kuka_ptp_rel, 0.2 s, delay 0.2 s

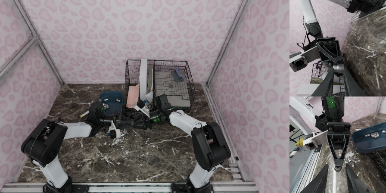R joints 22 97 62 -17 -65 -26, 291 -17 168, -11 94 -34, 93 -2 -38, 37. L joints -24 102 45 41 69 83, 293 3 166, -7 -99 -9, -37 10 -92, 23. Camera -127 -62 879, 65 -1 -76, -1 -100 1

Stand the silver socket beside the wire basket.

R: GRIP(36.0)
L: GRIP(0.0)
